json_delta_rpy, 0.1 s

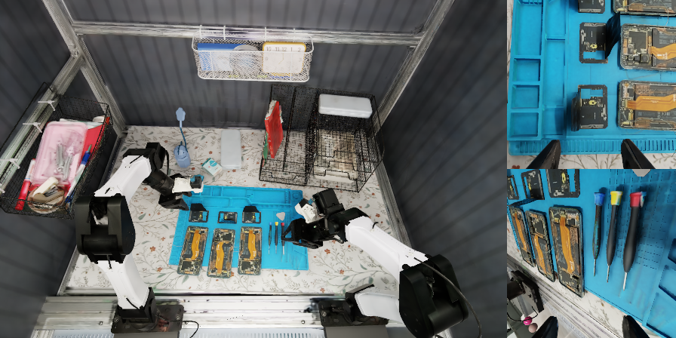R 207 -128 95, 4 64 -77, -4 -77 -64, 50. L 343 216 111, -6 -50 -87, -100 5 5, 50. Camera -95 23 932, 57 -4 -82, -3 -100 3

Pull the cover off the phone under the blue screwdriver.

{"right": {"grip": 0.58}}
